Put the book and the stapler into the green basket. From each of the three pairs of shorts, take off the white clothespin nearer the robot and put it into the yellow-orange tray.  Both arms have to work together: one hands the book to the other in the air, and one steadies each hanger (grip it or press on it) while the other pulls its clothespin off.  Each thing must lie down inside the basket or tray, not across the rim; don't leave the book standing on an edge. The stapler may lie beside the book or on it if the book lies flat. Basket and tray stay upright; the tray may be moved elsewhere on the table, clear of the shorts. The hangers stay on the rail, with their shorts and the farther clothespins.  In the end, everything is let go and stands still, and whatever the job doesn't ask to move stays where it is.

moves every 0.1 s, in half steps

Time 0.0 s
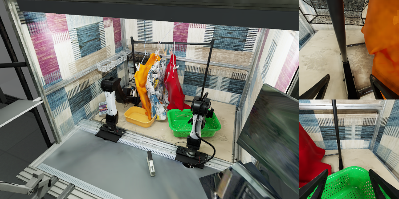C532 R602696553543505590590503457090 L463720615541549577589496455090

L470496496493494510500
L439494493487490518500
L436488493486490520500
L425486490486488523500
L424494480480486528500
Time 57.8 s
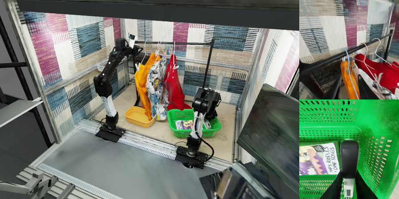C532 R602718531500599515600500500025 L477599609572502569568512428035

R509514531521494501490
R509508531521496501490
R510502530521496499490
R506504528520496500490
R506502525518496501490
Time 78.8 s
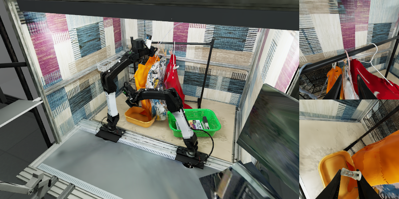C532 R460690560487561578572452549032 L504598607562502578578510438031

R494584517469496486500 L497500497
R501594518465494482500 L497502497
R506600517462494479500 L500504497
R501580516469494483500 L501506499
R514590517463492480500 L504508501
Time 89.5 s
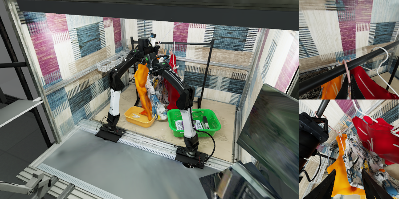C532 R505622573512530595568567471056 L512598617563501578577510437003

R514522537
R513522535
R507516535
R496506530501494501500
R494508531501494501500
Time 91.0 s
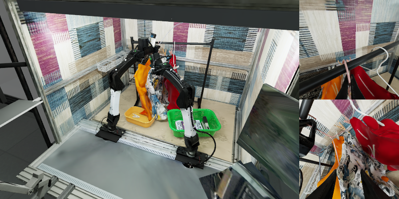C532 R511626584513530595567568470050 L512598617563501578577510437003

R483514514499496499495
R483514514499496499495
R483514514497496497495
R483516514497496497495
R486514511497496497495
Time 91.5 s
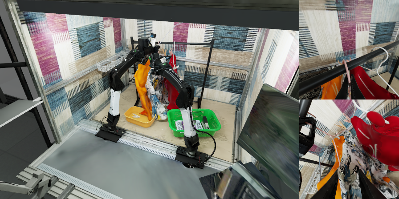C532 R509627586512530595568567470041 L512598617563501578577510437003

R492510506499498499495
R496502501500498500495
R500500500500500500495
R500500500500500500495
R500500500500500500495
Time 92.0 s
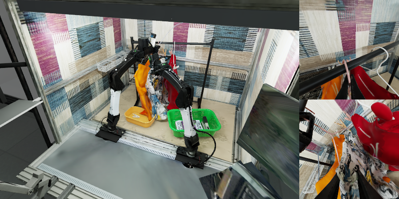C532 R508628586512530595568567470034 L512598617563501578577510437003

R500500500499500501495
R500500500499500501495
R500500500500500503495
R501500499500500503495
R500500500500500503495
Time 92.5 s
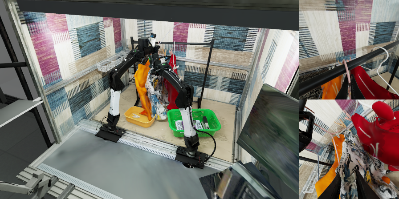C532 R508628586511530595569566470028 L512598617563501578577510437003

R501500499500500503495
R501500499500500500495
R501500499500502500495
R503502497500502500495
R503502497500502500495
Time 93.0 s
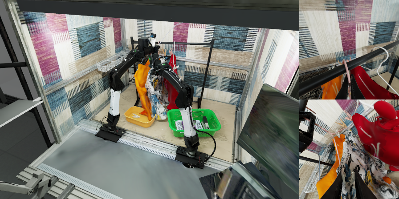C532 R508628586511530595568567471022 L512598617563501578577510437003

R504502499499502499495
R503504497499502499495
R506504497499502499495
R506504497499502499495
R506504497499502499508
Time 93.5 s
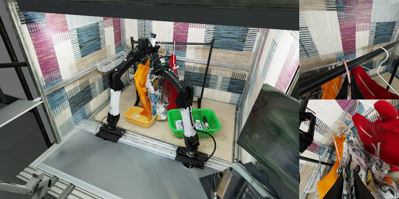C532 R508628587510530595568568471019 L512598617563501578577510437003

R504504496
R506504497
R506504497
R503504497
R503504497
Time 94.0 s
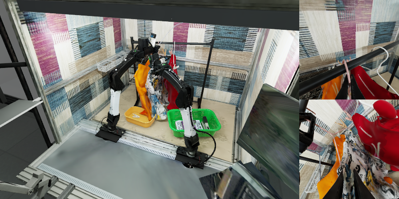C532 R508628586511530595567568471019 L512598617563501578577510437003

R503504497
R504504499
R503504497
R503502497
R503502497
R504504499
R501502499
R501502499
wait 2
R497494483
R493488467
R496488470
R493486462
R487484459 L497502506
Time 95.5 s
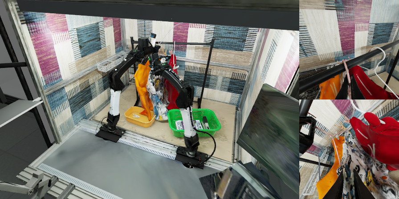C532 R510627584515529594567567468019 L513598616564502577576508436003

R484482456499494501500 L496500507
R482486462499492501500 L497502508
R477486463500490503500 L496502510503494503500
R472482472503488506500 L497502508
R474472480507490510500 L499500507
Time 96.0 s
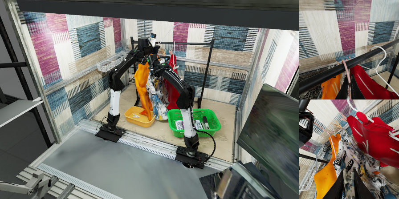C532 R509629577517534593570562465019 L512598616563502577577511437003

R477464483509492511500 L500500506
R479458482513492513500 L501500504
R479452482514494514500
R480452489516494516500
R483454494514494514500
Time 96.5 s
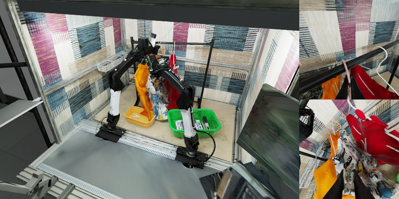C532 R509629574517535592571560464019 L512598616562502578578511438003

R483454497516494516500
R483454497516492516500
R482454499514492517500
R482454499514492517500 L503500497
R480458500514492517500 L501500496
